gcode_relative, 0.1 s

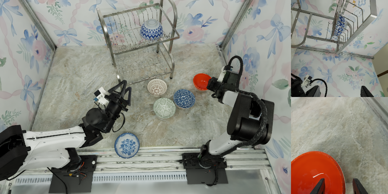R 402 -415 71, 76 -9 -65, -31 -92 -24, 38. L 257 48 269, 88 -44 15, -3 27 96, 53. Camera -105 -19 836, 48 -2 -88, -2 -100 1

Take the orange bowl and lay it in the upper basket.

T1 G91 G1 X0.5 Y-0.5 Z-3.2 A0.0 B0.0 C0.0 S38.0
T2 G91 G1 X0.0 Y0.0 Z0.0 A0.0 B0.0 C0.0 S53.6
